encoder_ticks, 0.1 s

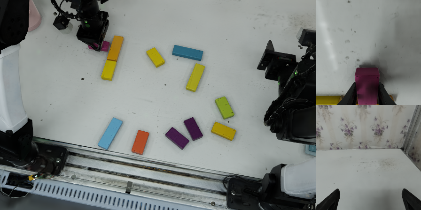R joints -2 89 13 64 3 0, 363 -306 130, 98 -3 -18, -3 -100 0, 91. L joints -14 121 82 -52 1 -102, 372 215 19, 0 -1 -100, 100 -2 0, 28. Camera -131 -61 720, 43 8 -90, 18 -98 0
2030,3055,2193,2776,2076,2050,91,1890,3420,2986,1457,2062,891,28

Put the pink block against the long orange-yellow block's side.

2030,3055,2193,2776,2076,2050,91,1890,3420,2986,1457,2062,889,17
